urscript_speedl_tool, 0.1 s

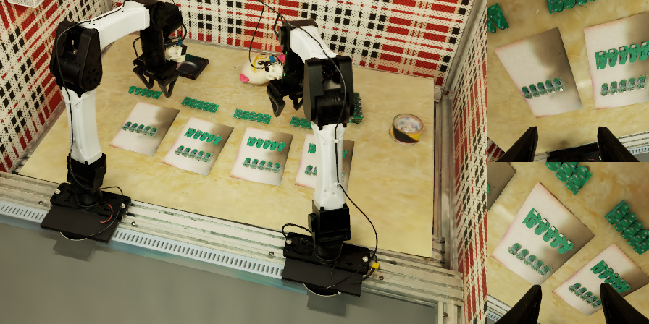R 117 936 1062, -8 100 0, 87 7 49, 58. L -233 908 1114, -1 100 0, 82 1 -57, 58. Camera 1068, 0 73 68, 100 0 0

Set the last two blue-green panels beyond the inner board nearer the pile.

speedl(in_tool([-0.056, 0.028, -0.029, -0.07, -0.04, 0.31]), a=5) # right
rq_move(86) # right
speedl(in_tool([0.000, 0.000, 0.000, 0.00, 0.00, 0.00]), a=5) # left
rq_move(87) # left
